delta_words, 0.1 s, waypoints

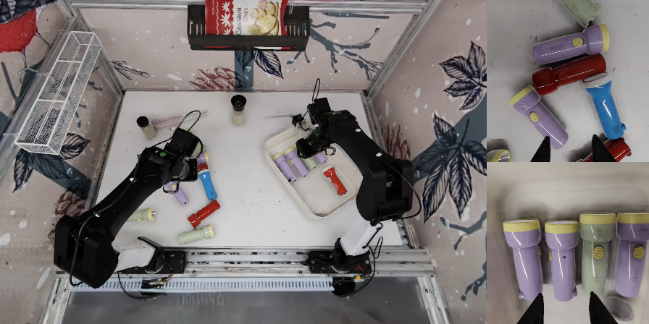R 240 804 457, -12 98 14, 88 4 48, 40. L -178 775 358, -3 94 33, 100 1 4, 35. Camera 911, 2 89 46, 100 -2 0

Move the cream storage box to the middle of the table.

R right 110 up 10 away 10 tipnear 3 ccw 3 tipleft 1 close 6 L right 130 down 10 away 10 tipaway 4 ccw 13 tipright 2 close 1
